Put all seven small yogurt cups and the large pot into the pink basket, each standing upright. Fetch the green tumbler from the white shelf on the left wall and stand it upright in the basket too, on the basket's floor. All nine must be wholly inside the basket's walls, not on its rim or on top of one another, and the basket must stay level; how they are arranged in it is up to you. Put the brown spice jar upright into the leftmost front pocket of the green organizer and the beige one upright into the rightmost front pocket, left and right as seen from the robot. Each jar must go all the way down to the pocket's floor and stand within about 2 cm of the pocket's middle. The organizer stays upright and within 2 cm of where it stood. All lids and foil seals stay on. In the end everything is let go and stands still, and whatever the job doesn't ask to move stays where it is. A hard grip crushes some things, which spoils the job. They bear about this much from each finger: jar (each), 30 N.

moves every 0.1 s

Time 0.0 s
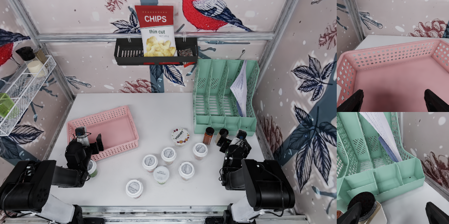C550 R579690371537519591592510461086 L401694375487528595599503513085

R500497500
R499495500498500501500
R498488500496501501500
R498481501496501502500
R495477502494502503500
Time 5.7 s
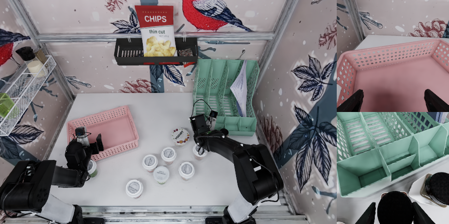C550 R550696382535567565588500452045 L401694375487528595599503513085

R500498500500500500494
R499498500500500500494
R499499500500500500494
R500499500500500500495
R500499500500500500495
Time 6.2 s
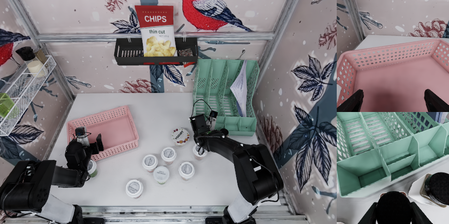C550 R550696382536567565588500452041 L401694375487528595599503513085

R500499501500500500507
hold
hold
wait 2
R500488500
R500476500
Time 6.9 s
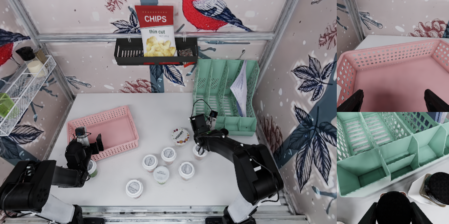C550 R550696382536568564588500452041 L401694375487528595599503513085

R500453500
R499432502
R499417503504500501500
R501416499
R501437498
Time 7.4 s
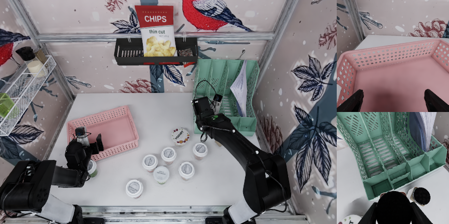C550 R550668384535565567587503452041 L401694375487528595599503513085

R501458499496500498500
R499481506495493498500
R496495514495486497500
R488510532496475497500
R484514549498467498500
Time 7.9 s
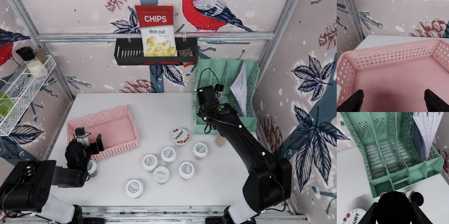C550 R549661387528569567593499463041 L401694375487528595599503513085

R481516553501467500500
R478514550504469501500
R479503537507477501500
R482495526508485502500
R488491518508491502500
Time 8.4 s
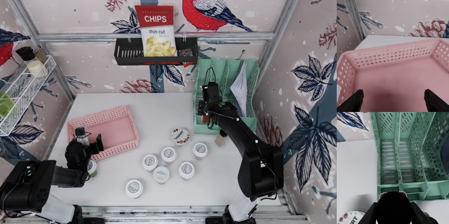C550 R546668398510571570599499488041 L401694375487528595599503513085

R492493515506494502500
R494494513505496501500
R495495512505497501500
R497495511504498501500
R498496508504499501500
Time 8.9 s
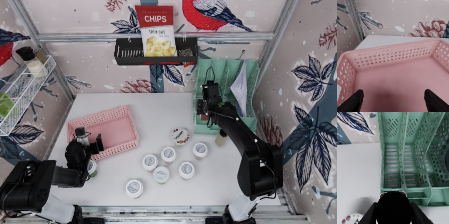C550 R544667400506568573600500492041 L401694375487528595599503513085

R499497505
R499497503
hold
hold
hold
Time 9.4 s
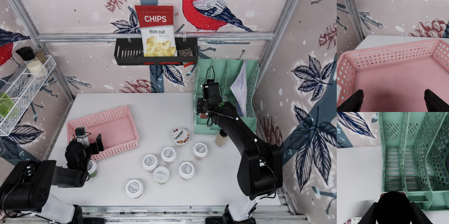C550 R544666402506566575600501492041 L401694375487528595599503513085

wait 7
R501508500
R502516501
R502526501
R502532502
R501540503
R501545504
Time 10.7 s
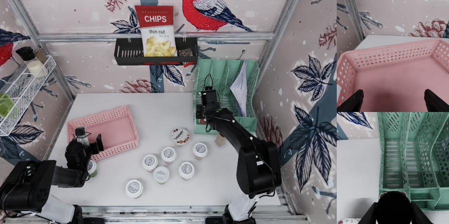C550 R544678401506569572600500492041 L401694375487528595599503513085

R501543505
R501538506503500501500
R501524507504500501500
R501515507504500501500
R501511506504500501500
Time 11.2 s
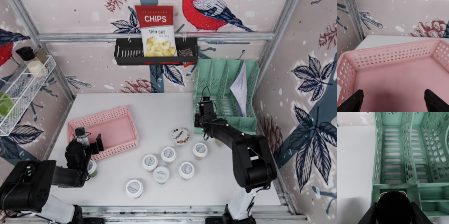C550 R544693401506569572600499492041 L401694375487528595599503513085

R501512504503500501500
R502510502
R502507501
R502502501
R502501501
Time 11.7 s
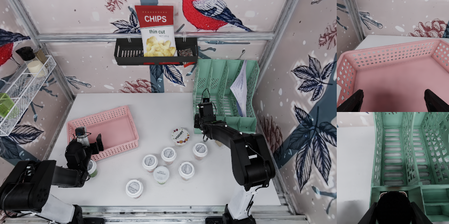C550 R544695402506568573600500492041 L401694375487528595599503513085

R502502500
R502503500
R501503499
R500502499
hold
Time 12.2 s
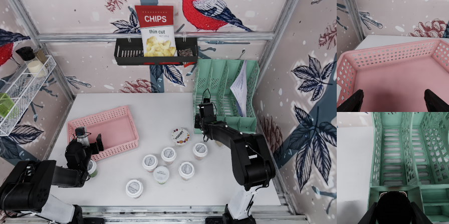C550 R544695402506567574600500491041 L401694375487528595599503513085

hold
hold
R500501500500500500514
R500500500500500500514
R500501499500500500509
R501504497
